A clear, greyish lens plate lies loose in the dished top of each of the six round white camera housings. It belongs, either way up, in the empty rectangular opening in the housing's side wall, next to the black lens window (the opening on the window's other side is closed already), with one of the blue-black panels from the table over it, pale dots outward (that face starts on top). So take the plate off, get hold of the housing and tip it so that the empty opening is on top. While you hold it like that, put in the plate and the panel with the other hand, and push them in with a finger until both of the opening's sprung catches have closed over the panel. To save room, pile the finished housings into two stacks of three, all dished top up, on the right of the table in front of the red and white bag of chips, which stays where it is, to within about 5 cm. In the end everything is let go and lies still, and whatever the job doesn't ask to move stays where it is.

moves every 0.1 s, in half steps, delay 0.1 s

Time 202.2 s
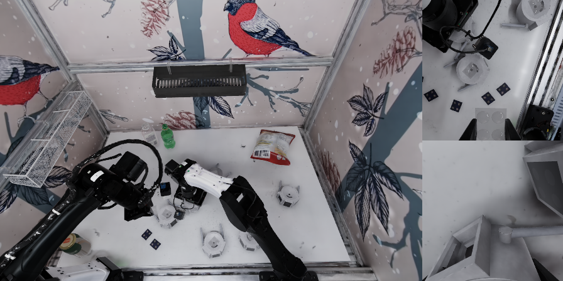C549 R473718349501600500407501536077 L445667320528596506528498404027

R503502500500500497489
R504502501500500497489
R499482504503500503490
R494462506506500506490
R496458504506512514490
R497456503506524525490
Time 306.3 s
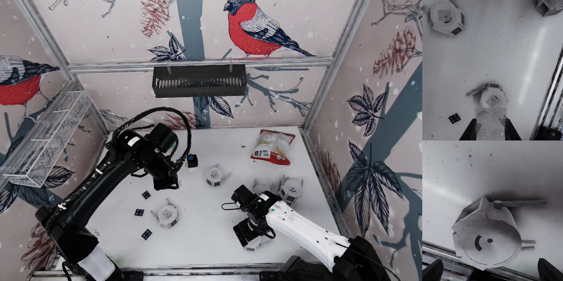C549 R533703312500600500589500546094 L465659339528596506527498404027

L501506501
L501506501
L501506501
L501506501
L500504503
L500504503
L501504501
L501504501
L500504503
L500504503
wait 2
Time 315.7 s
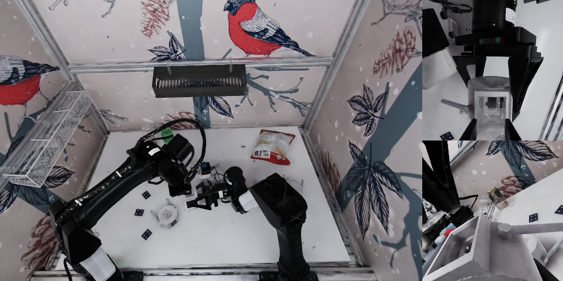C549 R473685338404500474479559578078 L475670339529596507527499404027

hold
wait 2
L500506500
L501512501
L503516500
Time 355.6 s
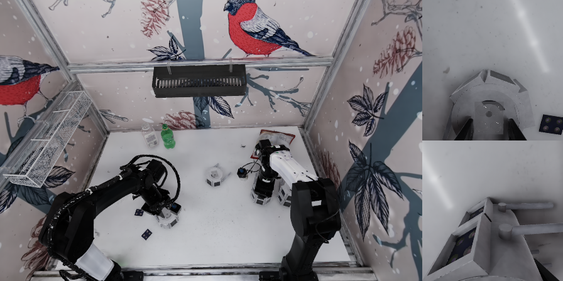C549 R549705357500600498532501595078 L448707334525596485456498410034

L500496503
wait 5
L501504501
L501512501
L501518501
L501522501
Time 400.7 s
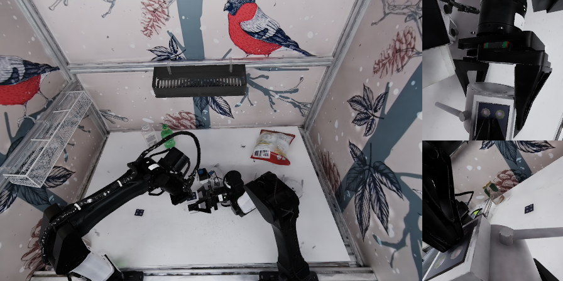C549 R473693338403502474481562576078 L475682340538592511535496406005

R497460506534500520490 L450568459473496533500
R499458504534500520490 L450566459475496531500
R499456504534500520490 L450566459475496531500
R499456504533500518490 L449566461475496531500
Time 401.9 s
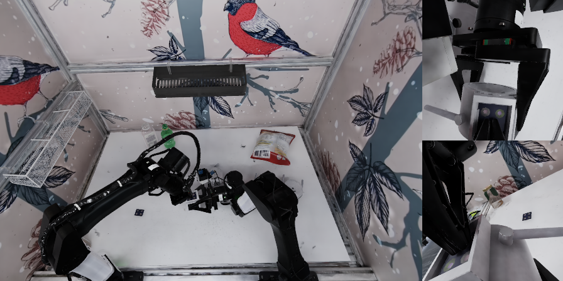C549 R473691339403499475478553582078 L475682339538592510535496406005

R497478500510498507490 L450570462475496534500
R499478501510498507490 L450570462475496534500
R499480501510498507490 L450572462475496534500
R499480501511500506490 L449572461475496534500
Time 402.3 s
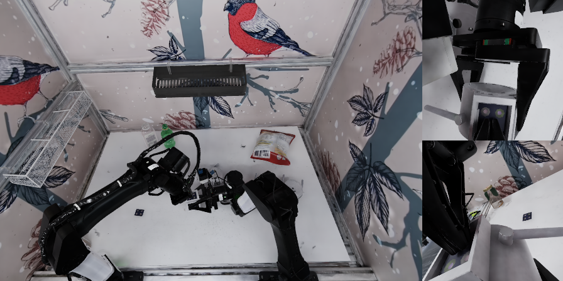C549 R473691339403499475478553582078 L475682339539592511535496406005

R500482500511500506490 L449574461475498534500
R501484501511500506490 L449574461473498533500
R501484501511502506490 L449576461473498536500
R500488500511500506490 L449578458480498537500
R499490499511500506490 L446580455486500540500
R500490500510502507490 L446580455486500540500
R500490500509502506490 L446580458482498538500
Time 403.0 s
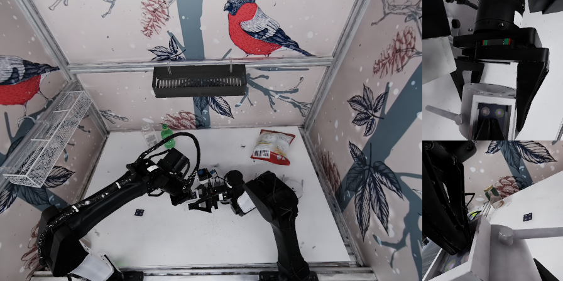C549 R473690339403499474477552582078 L475681339539591514535499406005

R501492501509502506490 L446582458476498538500
R501492501507502504490 L446582458475496537500
R501492501507502504490 L446582458475496537500
R500492500507502504490 L446582458475496537500
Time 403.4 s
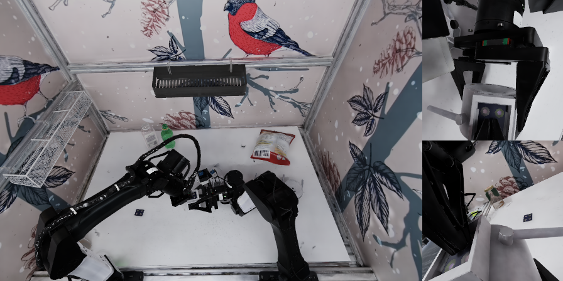C549 R473690339403499474477551583078 L475681339538591516535502406005

R500492500507502504490 L446582458473496538500
R500492500507502504490 L446582458473496538500
R500492500501500501490 L462558471476498527500
R501492499493500499490 L477534480479498516500
R500492497486500494490 L493514490482500504500
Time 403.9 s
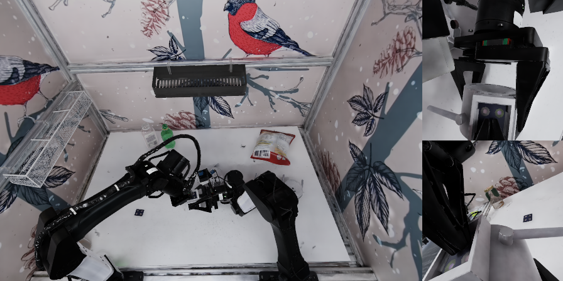C549 R473690339403498474477551583078 L475681339538591516535502406005

R501500496482500490490 L497492494484500502500
R501514493477498489490 L501472496489502500500
R500528492474498486490 L501474496492502503500
R500546489469498483490 L499472496492502506500
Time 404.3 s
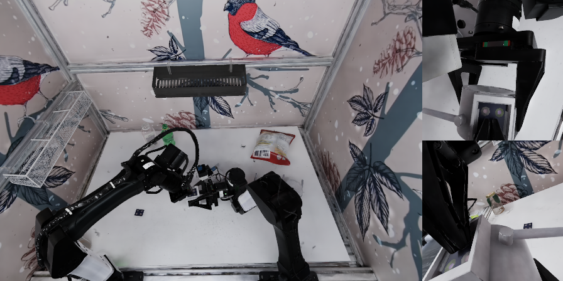C549 R474683340403496475476545586078 L476674340541590515535499406005

R500560486464498479490 L499466496492502506500
R500568486460498478490 L496446504493492504500
R500578486457498475490 L492428514497482503500
R500590486452498472490 L489442514499484501500
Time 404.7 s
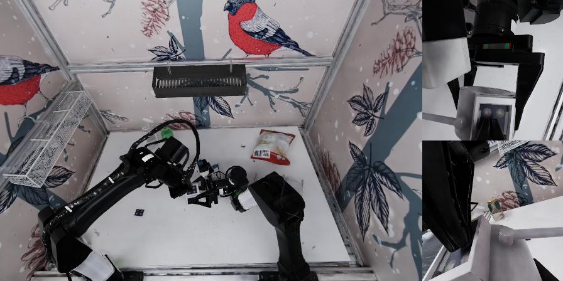C549 R473678340404494474474537589078 L477668340540591512535497407005

R520594489452508469490 L480448531500478503530
R540590491455518469490 L475456545499474504530
R554576500463526472490 L475450562500468506516
R561546507476532476490 L474450572503468503500
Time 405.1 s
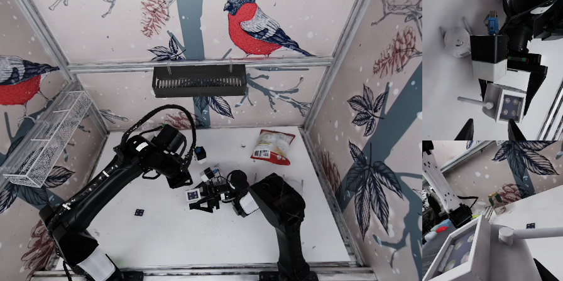C549 R476684337403497476477545586078 L476659346540590517544497410034

R564534509483536478490 L471456575503468503500
R565540502483536475490 L468462578503468503500
R545552500477526475490 L475478554500476503500
R547558498476526473490 L478482554506476500500
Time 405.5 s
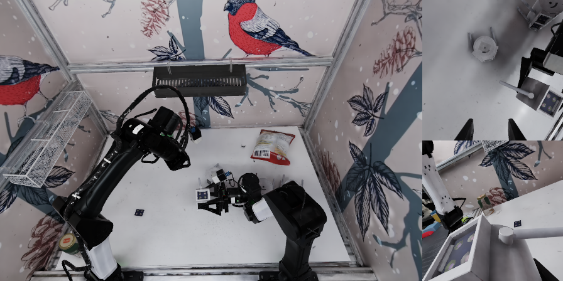C549 R485681337400500492492541591078 L473651359537589525558499418034

R552564493473528471490 L478482560510474496500
R566564484473532468490 L479474581517472491500
R569560481476534468490 L480472598524468487500
R571564477476532465490 L484472608528468486500
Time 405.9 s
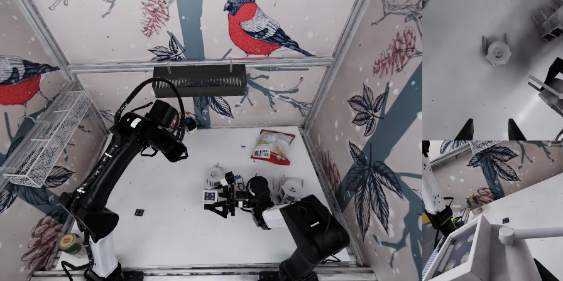C549 R491680336400504503505538593078 L470650365536589529565498424034

R569574475471530463490 L488472606528470486500
R569578473469530461490 L494478612528470486500
R570582468466528461490 L497482615530468484500
R570586463461528459490 L495482619531466483500
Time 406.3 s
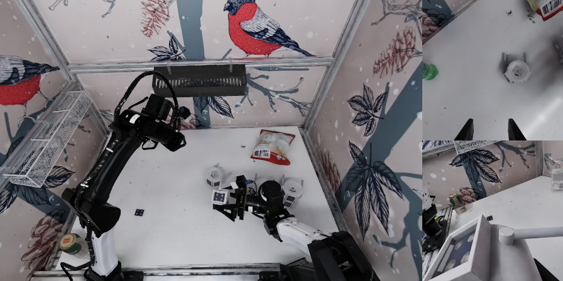C549 R502676334403512523525527593078 L467649380536583543576501435034

R553592466459520465490 L498478591527474487500
R552596464456516465490 L505494586523474489500
R558598461454518464490 L515512588518470490500
R568584457459520462490 L518524599517466489500
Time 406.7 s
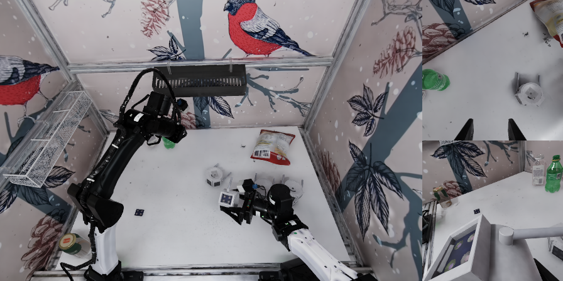C549 R510676332408521534538522590078 L467649391534577555584502446034

R552570459463514469490 L513520583514472491500
R553566460464512468490 L527524555508472491500
R559562460464512465490 L540522528507470493500
R568556457466516463490 L551526514504468493500
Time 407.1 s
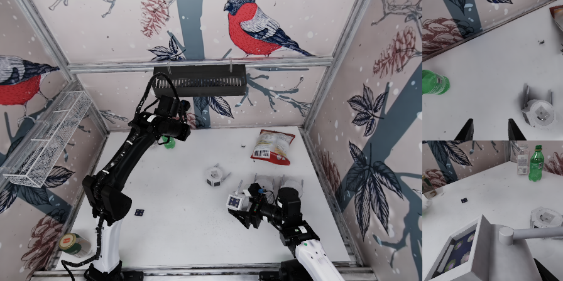C549 R516677331414529542548516586078 L468659400528577557590500456034

R568550451467514462490 L557544500499466496500
R567550449464510462490 L549564493493462499500
R567554446462510462490 L541572487490460501500
R546558447459504473490 L523548494494468503500
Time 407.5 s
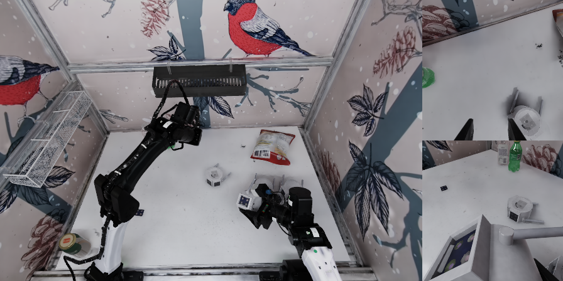C549 R528675331427542554560502580078 L479666397522579558595497468034

R542558443457502475490 L520546486494468503500
R548552446457502472490 L520546480496466504500
R559542451460504469490 L527552470494462506500
R539542449462500479490 L522546477496472507500
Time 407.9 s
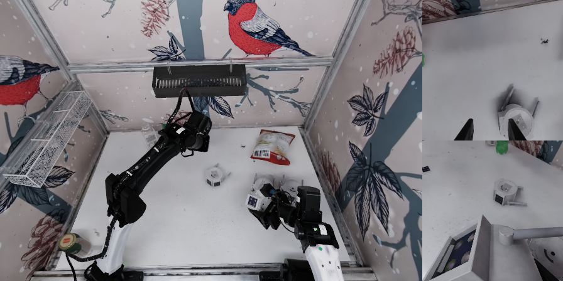C549 R537676331438554557565494576078 L484673393514581556598496481034

R535544447459498479490 L522556472496470507500
R538544447456498479490 L520552474499466507500
R551536457457500475490 L522554469500462506500
R535536453460498483490 L514544477501470507500
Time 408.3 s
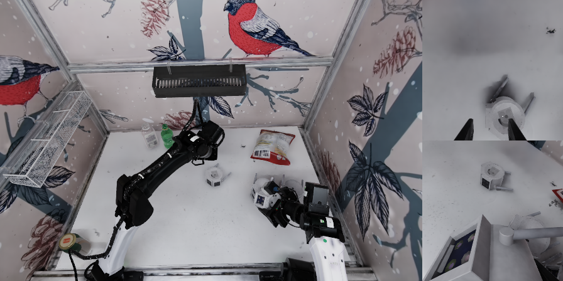C549 R544677332447562557565487575078 L490681388507584554600497491034

R529538453457496483490 L517548474503470506500
R531538455455496483490 L515550476506468506500
R541530464453496479490 L518562470506464506500
R525528457459498488490 L513554479504472507500
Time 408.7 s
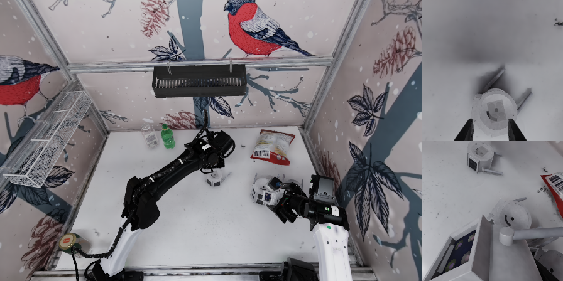C549 R553677335459573555564479574078 L496689381500585553600498505034

R531534463453496482490 L507566479506470508500
R539538469447494476490 L498570482507468507500
R534530469450494482490 L493554490507472507500
R537532474449492481490 L494534500509480506500
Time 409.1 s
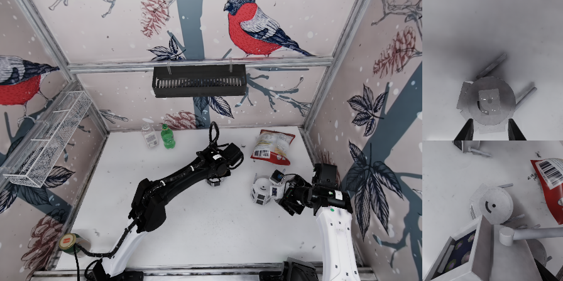C549 R561676341471581550560475576078 L499699376492586551599499516034

R538538473442490476490 L496510507510488504500
R525534466448492485490 L494496511510492504500
R527538473445488482490 L494496511510494504500
R525542469438486481490 L494496511509496506500
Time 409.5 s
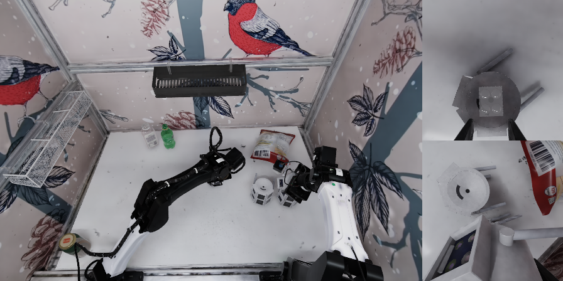C549 R569677349482589543555473579078 L499702375489585551598500521034

R517536466442488485490 L497496509507496504500
R517542463442488488490 L500498506506498503500
R514542449441488489490
R514540455439486491490
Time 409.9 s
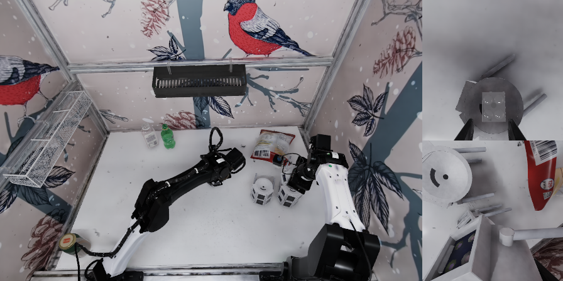C549 R575678356492594534548474584078 L498702376486583553597501523034

R507540448442488493490
R499544435442488496490
R495544428442490499490
R492544428443490500490
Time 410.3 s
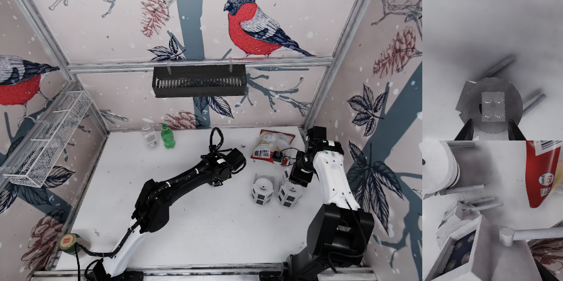C549 R578680362499597526542477588078 L498702376486583554597501523034

R492544428445492502490
R491542424446492503490
R492538425446492503490
R491538427446492503490
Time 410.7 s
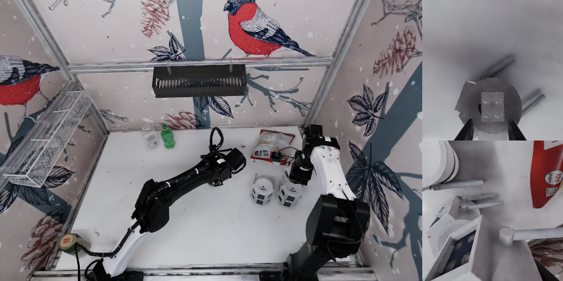C549 R579683363502598521539480590078 L498702376486583554597501523034

R488534424448492505490
R485530418452494506490
R485526415453496507490
R484524414455498509490
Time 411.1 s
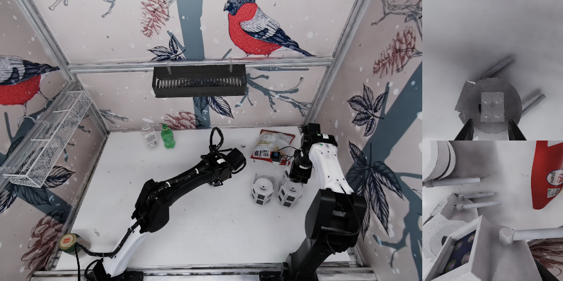C549 R581685365504598518536482591078 L498702376486583554597501523034

R482524415455498509490
R482524415455498509490
R484522420458498509490
R485518424460498509490
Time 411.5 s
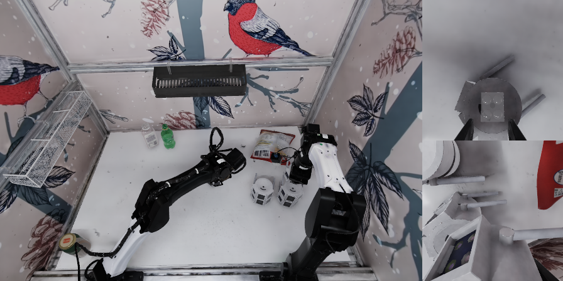C549 R580686364503599514536486592078 L498702376486583554597501523034

R485510429468500507490
R487504439472500506490
R488502446476500504490
R491502455479500504490
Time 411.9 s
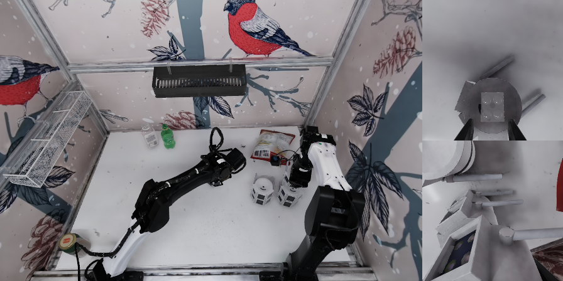C549 R580687360502600506535493593078 L498702376486583554597501523034

R491502463483500503490
R494500472489500503490
R496500482492500503490
R499500490
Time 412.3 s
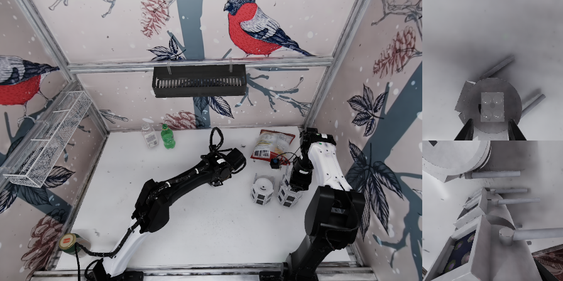C549 R579688355500600500535500594078 L498702376486583554597501523034

R499500496
hold
hold
hold
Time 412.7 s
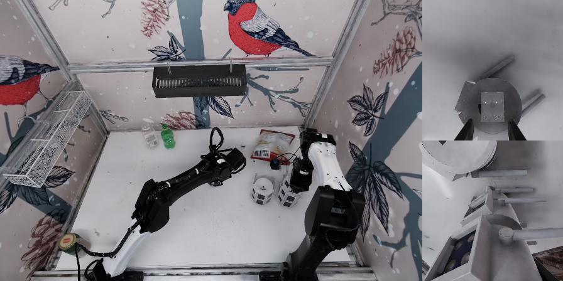C549 R578687354500600498535502594078 L498702376486583554597501523034

hold
R503510503 L499510507
R504516504 L499518510500498500500
R504520504503498500490 L497524514
R503522503 L499522513499496501500
R503526500 L497518511
R503526500 L494514509
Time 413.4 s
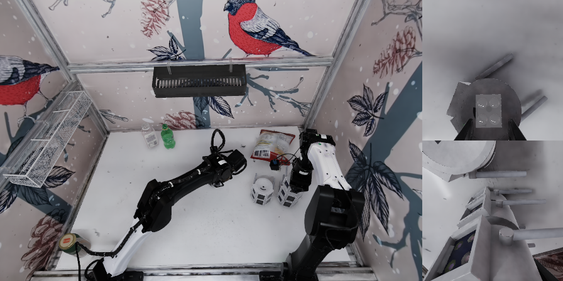C549 R579689355500600499534501594078 L499705377486583554597501523034

R501522499 L489510503
R501524499 L490510501
R501524499 L489512500
R501520499 L487514499
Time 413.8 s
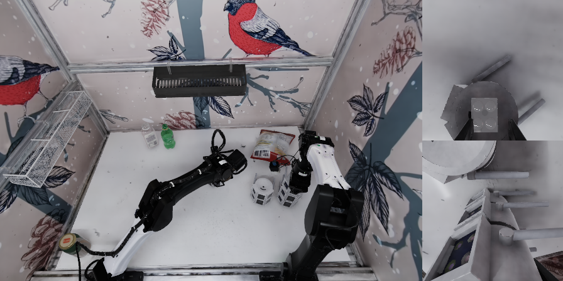C549 R579691355500600499534501594078 L500706378487583554597500523034

R501516499 L487512499
R501512499 L487508499
R501512496 L489506500
R501512496 L487506499
